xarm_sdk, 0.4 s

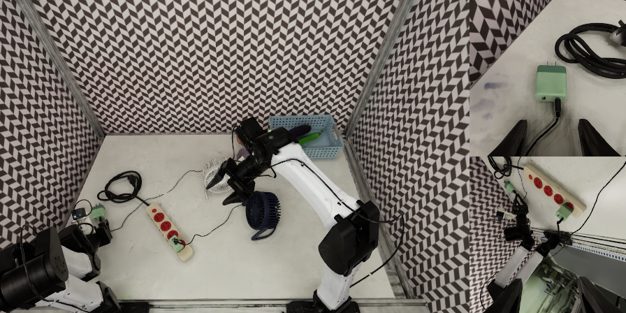R 254 -4 268, -20 72 -67, -42 -68 -60, 60. L 270 439 27, 80 29 -53, 36 -93 4, 55. Camera -115 -55 875, 64 1 -77, 0 -100 -1
right.set_servo_cartesian([254.5, -4.1, 268.4, -138.1, 25.7, -10.2])
right.set_gripper_position(538)
left.set_servo_cartesian([270.3, 439.3, 27.1, 176.0, -58.1, 24.5])
left.set_gripper_position(491)

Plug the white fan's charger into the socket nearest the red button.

right.set_servo_cartesian([254.4, -4.2, 268.3, -138.1, 25.7, -10.2])
left.set_servo_cartesian([283.8, 444.0, 53.2, 179.3, -64.8, 19.0])
left.set_gripper_position(497)
